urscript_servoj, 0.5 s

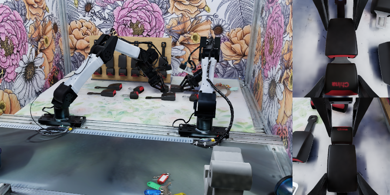R joints -1 146 118 -71 -52 -103, 455 -191 31, -8 79 -61, 99 10 0, 47. L joints -33 146 121 -37 30 44, 445 -87 28, 6 -63 -77, -100 -8 -1, 50. Camera -1079 -254 595, 91 16 -38, 17 -99 0
servoj([-0.0252, 2.5532, 2.0538, -1.2374, -0.9157, -1.8032]) # right
rq_move(125) # right
servoj([-0.5721, 2.5510, 2.1043, -0.6511, 0.5233, 0.7743]) # left
rq_move(116) # left

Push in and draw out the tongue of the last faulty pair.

servoj([-0.0421, 2.5536, 2.0506, -1.2263, -0.8877, -1.8069]) # right
rq_move(247) # right
servoj([-0.5573, 2.5276, 2.0719, -0.7065, 0.4783, 0.7875]) # left
rq_move(230) # left
